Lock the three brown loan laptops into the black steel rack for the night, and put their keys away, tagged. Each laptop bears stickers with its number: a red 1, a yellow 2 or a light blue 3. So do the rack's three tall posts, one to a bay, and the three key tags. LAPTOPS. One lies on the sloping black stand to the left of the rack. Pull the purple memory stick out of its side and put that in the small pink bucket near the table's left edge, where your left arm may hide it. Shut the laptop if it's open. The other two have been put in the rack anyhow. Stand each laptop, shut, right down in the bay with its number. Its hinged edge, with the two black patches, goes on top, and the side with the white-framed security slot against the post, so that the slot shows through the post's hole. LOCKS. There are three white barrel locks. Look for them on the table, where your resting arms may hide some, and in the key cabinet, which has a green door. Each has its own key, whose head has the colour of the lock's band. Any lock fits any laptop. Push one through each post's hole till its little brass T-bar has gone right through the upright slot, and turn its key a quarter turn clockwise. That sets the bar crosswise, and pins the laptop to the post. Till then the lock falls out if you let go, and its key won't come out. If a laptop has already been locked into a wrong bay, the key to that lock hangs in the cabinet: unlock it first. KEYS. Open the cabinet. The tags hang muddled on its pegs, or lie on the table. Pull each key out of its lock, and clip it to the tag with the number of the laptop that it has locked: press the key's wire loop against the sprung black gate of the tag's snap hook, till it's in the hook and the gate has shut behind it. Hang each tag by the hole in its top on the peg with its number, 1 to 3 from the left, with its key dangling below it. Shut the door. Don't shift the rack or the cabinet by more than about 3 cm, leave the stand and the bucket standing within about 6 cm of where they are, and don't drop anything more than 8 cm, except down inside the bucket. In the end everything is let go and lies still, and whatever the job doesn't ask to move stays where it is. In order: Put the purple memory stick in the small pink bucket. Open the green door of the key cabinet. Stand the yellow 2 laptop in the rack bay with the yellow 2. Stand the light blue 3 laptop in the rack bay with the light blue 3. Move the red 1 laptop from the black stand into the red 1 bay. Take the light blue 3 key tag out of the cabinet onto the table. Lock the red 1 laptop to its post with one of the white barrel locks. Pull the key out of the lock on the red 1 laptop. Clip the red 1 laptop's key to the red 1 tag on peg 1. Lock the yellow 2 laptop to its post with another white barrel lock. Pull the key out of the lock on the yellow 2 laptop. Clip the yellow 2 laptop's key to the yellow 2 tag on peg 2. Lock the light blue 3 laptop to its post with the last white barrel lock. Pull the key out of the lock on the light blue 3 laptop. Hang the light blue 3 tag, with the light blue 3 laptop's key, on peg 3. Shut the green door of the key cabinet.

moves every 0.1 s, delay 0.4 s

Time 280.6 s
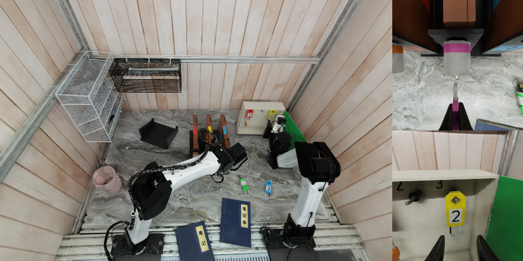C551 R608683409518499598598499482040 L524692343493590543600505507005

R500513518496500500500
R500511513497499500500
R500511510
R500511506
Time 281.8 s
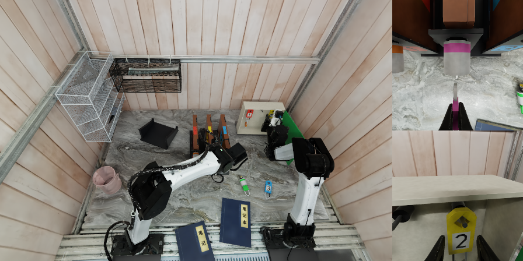C551 R608684419518500598598499482040 L524692343493590543600505507005

R501500500500501500460
R501500500500501500471
R501500500500501500471
R501500500500501500471
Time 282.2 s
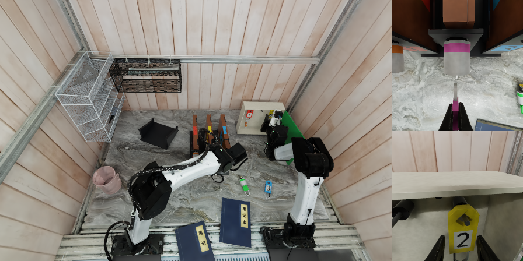C551 R607684420517500598598499483030 L524692343493590543600505507005

R500499500
R500498500
R500496499
R501493499
R501492498
R501491497
R501491492
R500491488
R500492480
R500492473
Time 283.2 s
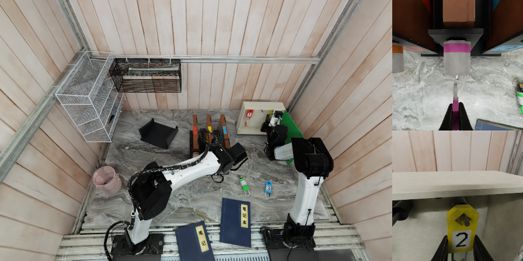C551 R608685420518500598598499482030 L524692343493590543600505507005

R501492471
R500494472
R500493476
R500484481504500500490
R501476485507500500490
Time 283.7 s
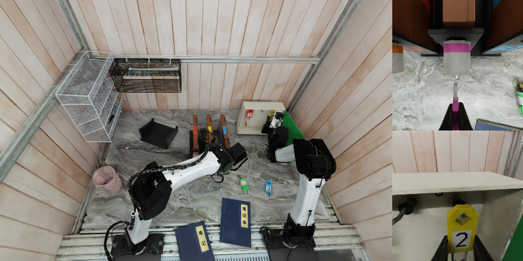C551 R608684414518501598598499482030 L524692343493590543600505507005

R501473486508500500490
R500475485508500500490
R499477485507500500490
R499477485507500500490
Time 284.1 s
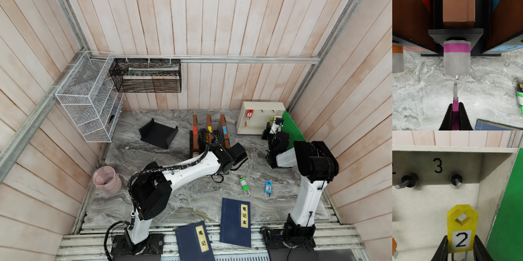C551 R608689409518507598598498483030 L524692343493590543600505507005

R499476488507500500490
R500476491507500500490
R500477493507500500490
R500478494507500500490
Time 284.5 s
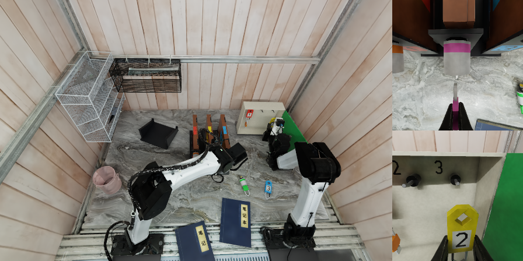C551 R608688406518506598598498483030 L524692343493590543600505507005

R500479494506500500490
R500479494506500500490
R500481495506500500490
R500487497504500500490
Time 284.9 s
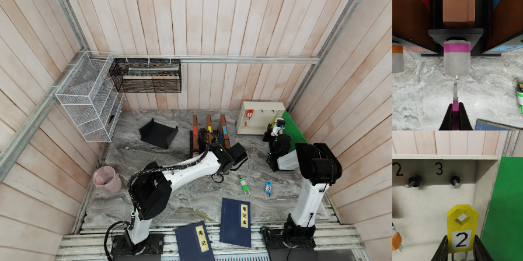C551 R608688406518506598598498483030 L524692343493590543600505507005

R500496498
R500502499
R500502500
hold
